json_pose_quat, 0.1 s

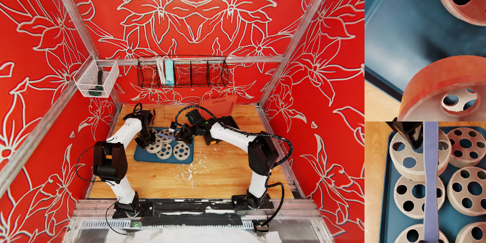R 318 64 157, 15 71 -69, 99 -17 3, 12. L 313 239 100, 0 -1 -100, 58 -82 0, 41. Camera -143 45 865, 64 -2 -77, -5 -100 -2
{"right": {"position": [0.318, 0.064, 0.157], "rotation": [0.242, -0.698, -0.597, -0.312], "gripper": 0.012}, "left": {"position": [0.313, 0.239, 0.100], "rotation": [0.002, 0.953, 0.304, -0.001], "gripper": 0.041}}

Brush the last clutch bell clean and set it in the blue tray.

{"right": {"position": [0.328, 0.070, 0.135], "rotation": [0.263, -0.695, -0.592, -0.312], "gripper": 0.000}, "left": {"position": [0.314, 0.240, 0.099], "rotation": [0.003, 0.939, 0.344, -0.001], "gripper": 0.020}}
